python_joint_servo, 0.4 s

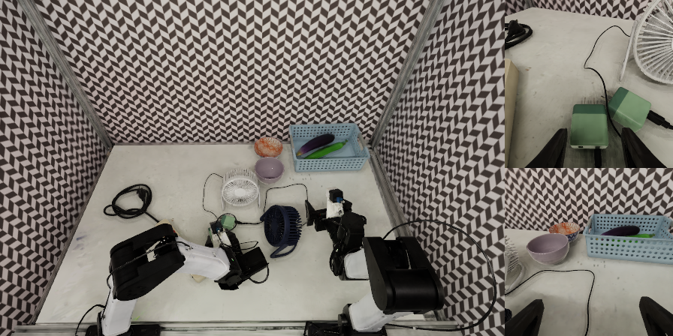R joints 0 89 13 65 -11 -2, 367 -271 118, 96 20 -20, 20 -98 0, 95. L joints -65 118 58 -22 -67 -82, 286 66 38, 85 34 -40, 38 -93 1, 54. Camera -115 -55 875, 64 1 -77, 0 -100 -1
right.servo_j([0.004, 1.557, 0.228, 1.133, -0.200, -0.037])
right.gripper.move(0.095)
left.servo_j([-1.129, 2.058, 1.014, -0.386, -1.175, -1.433])
left.gripper.move(0.054)

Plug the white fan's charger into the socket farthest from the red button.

left.servo_j([-1.089, 2.087, 0.978, -0.238, -1.132, -1.328])
left.gripper.move(0.053)
